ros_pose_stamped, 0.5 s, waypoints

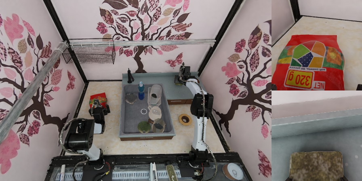R 638 -343 125, 71 -8 -70, -12 -99 -1, 54. L 384 354 86, 90 29 -32, 29 -96 -4, 95. Camera -126 62 885, 64 -1 -77, -2 -100 -1
right_pose: {position: {x: 0.6378, y: -0.3434, z: 0.1246}, orientation: {x: 0.919, y: -0.055, z: 0.389, w: 0.019}}
right_gripper: {position: 0.0535}
left_pose: {position: {x: 0.3844, y: 0.3537, z: 0.0863}, orientation: {x: -0.806, y: -0.106, z: -0.573, w: 0.101}}
left_gripper: {position: 0.0948}

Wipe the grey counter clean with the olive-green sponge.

right_pose: {position: {x: 0.5353, y: -0.3548, z: 0.1204}, orientation: {x: 0.924, y: -0.059, z: 0.376, w: 0.024}}
right_gripper: {position: 0.0356}
left_pose: {position: {x: 0.3844, y: 0.3539, z: 0.0864}, orientation: {x: -0.806, y: -0.106, z: -0.573, w: 0.102}}
